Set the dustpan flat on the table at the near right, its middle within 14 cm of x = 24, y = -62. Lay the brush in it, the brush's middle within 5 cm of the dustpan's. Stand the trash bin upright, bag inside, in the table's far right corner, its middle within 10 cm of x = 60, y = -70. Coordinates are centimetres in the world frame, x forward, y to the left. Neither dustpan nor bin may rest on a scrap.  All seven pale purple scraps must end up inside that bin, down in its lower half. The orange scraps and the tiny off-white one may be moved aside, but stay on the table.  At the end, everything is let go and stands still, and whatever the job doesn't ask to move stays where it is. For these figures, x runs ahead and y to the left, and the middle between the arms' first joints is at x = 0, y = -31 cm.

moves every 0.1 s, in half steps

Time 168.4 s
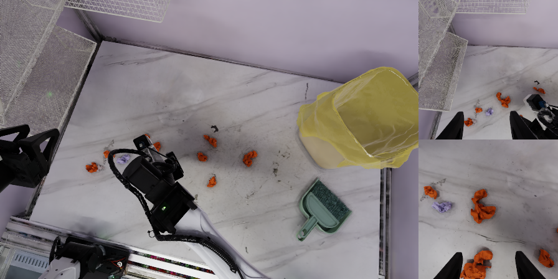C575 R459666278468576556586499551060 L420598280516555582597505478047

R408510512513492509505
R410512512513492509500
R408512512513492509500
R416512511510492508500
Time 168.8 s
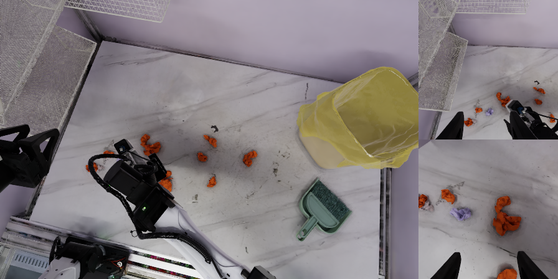C575 R445671277463575555583500556064 L420598280516555582597505478047

R424510511510492508500
R441506511510494506500
R463500509507496504500
R469500508507496504500
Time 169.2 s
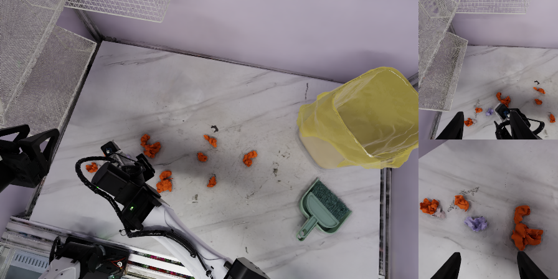C575 R437674277460574555581499559064 L420598280516555582597505478047

R469498508507496504500
R467498506505496505500
R466500504505496505500
R469502501505498503500
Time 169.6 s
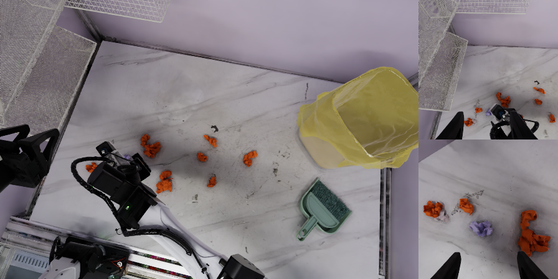C575 R433675278459573555579499561064 L420598280516555582597505478047

R474502502505498503500
R474502504505498503500
R476502504505498503500
R481498505505498505500
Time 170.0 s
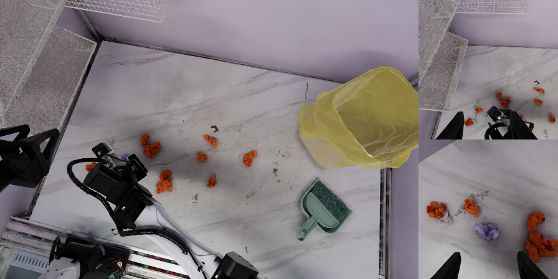C575 R431677277459573554579499562064 L420598280516555582597505478047

R485496506505500505500
R487492505505500505500
R489492507505500505500
R489492507505500505500
R487492507505500505500
R489494507503500505500
R489492507503500505500
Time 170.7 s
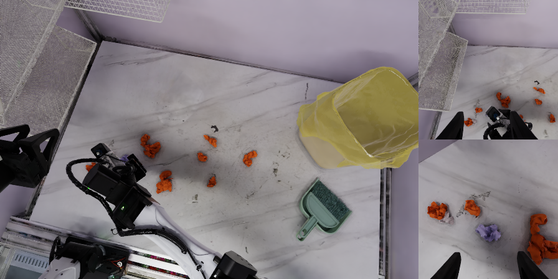C575 R430677277458573554578499562064 L420598280516555582597505478047

R493492506
R495492503
R497494503
hold
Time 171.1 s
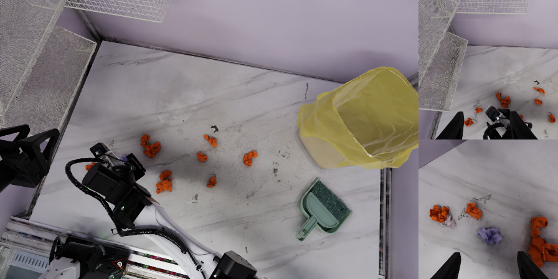C575 R429676278457572555578499562064 L420598280516555582597505478047

hold
hold
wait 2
R496530509500502500506
R492558516500502498506
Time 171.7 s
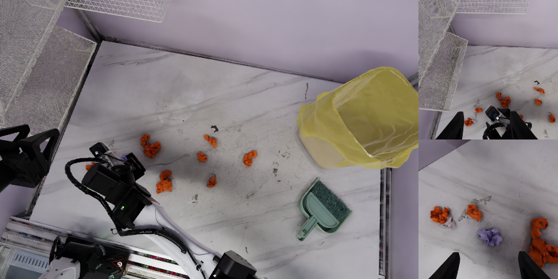C575 R428677278456571555578499562068 L420598280516555582597505478047

R489574521
R493578520
R495562522
R494542524
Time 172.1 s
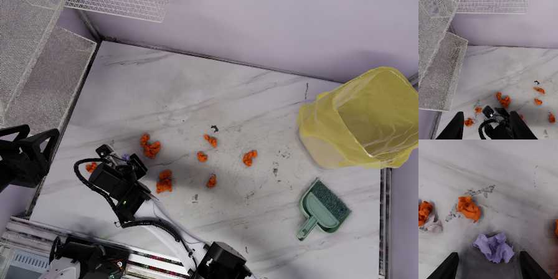C575 R426690280458573554578499562069 L420598280516555582597505478047

R495516522
R499504515
R504502509
R504502507
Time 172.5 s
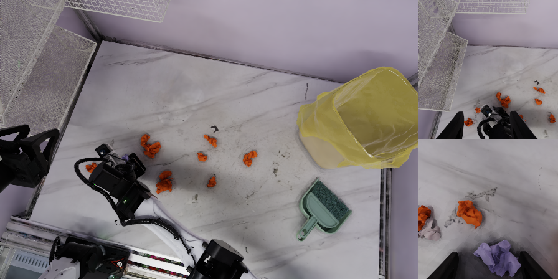C575 R425691281457572555578499562069 L420598280516555582597505478047

R506502507500500500495
R506502507500500500495
R508504506500500500491
R507506504500500500491
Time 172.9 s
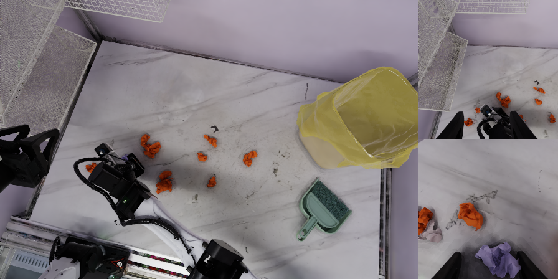C575 R424691281456571556578499562060 L420598280516555582597505478047

R509506504500500498491
R509504502498500499491
R508500500498500499491
R506500499498502499491
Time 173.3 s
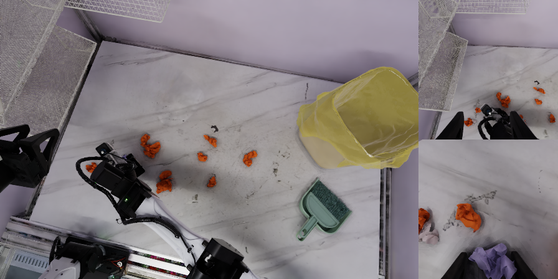C575 R424692282456570556578500563047 L420598280516555582597505478047

R508502498497502497491
R507502496497502497491
R507500496497502497491
R507502496497502497491
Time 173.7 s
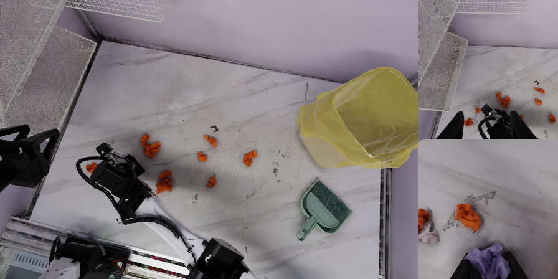C575 R424692282456570555578500563034 L420598280516555582597505478047

R507500496499502496491
R506500499499502496491
R506500499499502496491
R506502499499502496495
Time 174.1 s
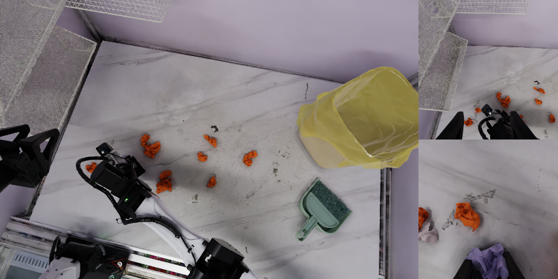C575 R425692282457571555578499562031 L420598280516555582597505478047

R504500499500500498495
R508470490500500500495
R516440480500500500506
R520412472
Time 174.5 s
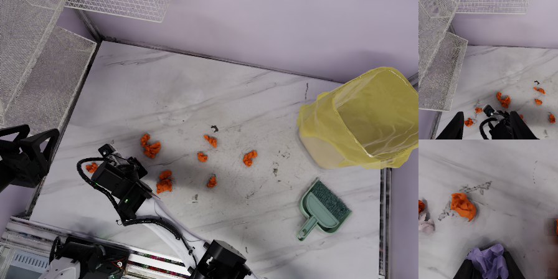C575 R429691279461575553578497562031 L420598280516555582597505478047

R510382473504500507500
R490390486510498514500
R481412497510498516500
R478446501510498514500
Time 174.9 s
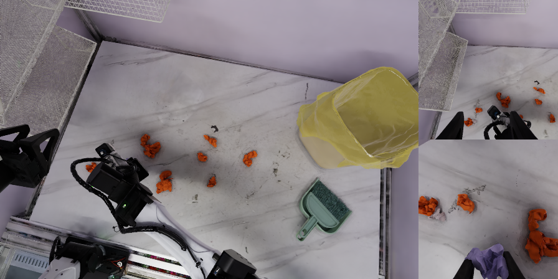C575 R432680278461575554579497561031 L420598280516555582597505478047

R478470501507498511500
R478474501507498511500
R476472502507498513500
R476470504507498513500
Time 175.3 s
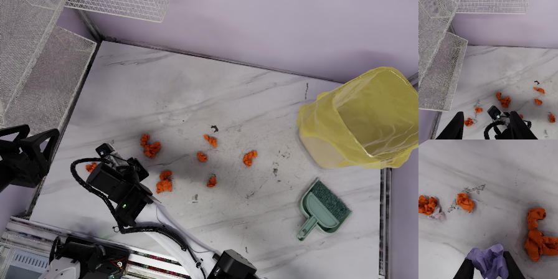C575 R432680278462575554579497561031 L420598280516555582597505478047

R476472502507498513500
R480474501505498511500
R485478499504498507500
R491482498
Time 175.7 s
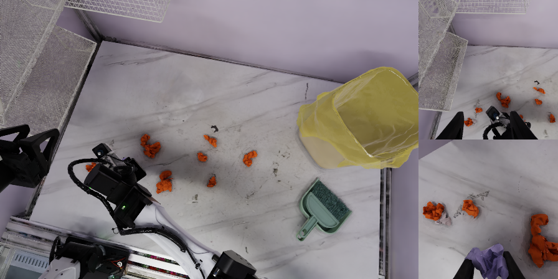C575 R430678278459572555579498562031 L420598280516555582597505478047

R496486499
R498490500
R498496500
hold
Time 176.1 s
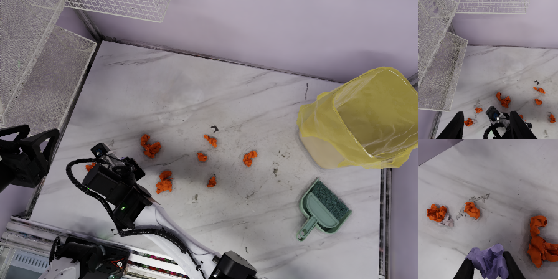C575 R429677278458572556579498562031 L420598280516555582597505478047

hold
R540476503498506500500
R580450507498514500500
R614426511498520500500
R624404525501524504500
